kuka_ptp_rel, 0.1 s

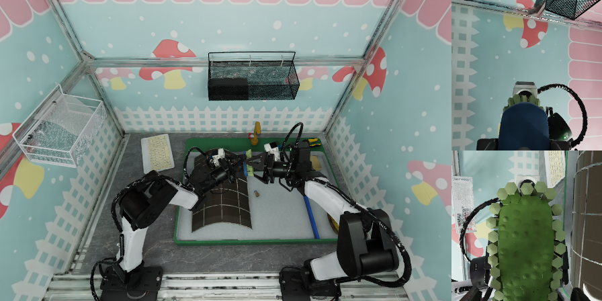R joints 11 84 52 2 -62 58, 335 -96 231, 25 93 -25, 1 -26 -96, 67. L joints -41 117 53 79 18 -102, 370 -76 224, 51 -83 23, -1 26 97, 34. Camera -126 -7 878, 64 0 -77, 2 -100 2

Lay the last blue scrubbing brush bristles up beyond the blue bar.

R: PTP_REL {A1 0.02, A2 0.00, A3 0.05, A4 0.01, A5 0.00, A6 0.02}
R: GRIP(67.8)
L: GRIP(23.0)
